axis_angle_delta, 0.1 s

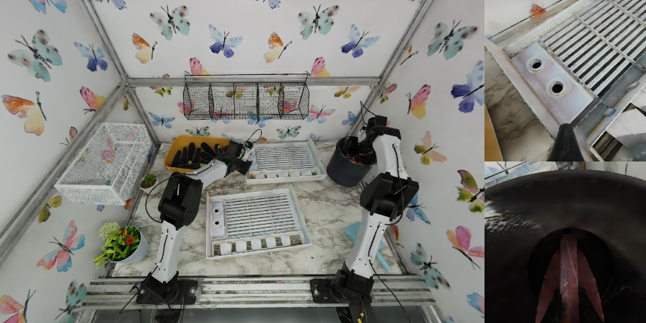R 525 -499 140, 39 -15 -91, -35 -94 0, 17. L 528 18 71, 56 -44 -71, -62 -79 0, 0. Camera -53 42 802, 63 0 -77, -1 -100 0

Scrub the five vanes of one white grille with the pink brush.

right position: 0.0 0.2 -0.2; rotation: 0.64 0.57 0.52 0.6; gripper: 0.0
left position: -0.3 0.2 -0.7; rotation: 0.40 0.92 0.04 1.6
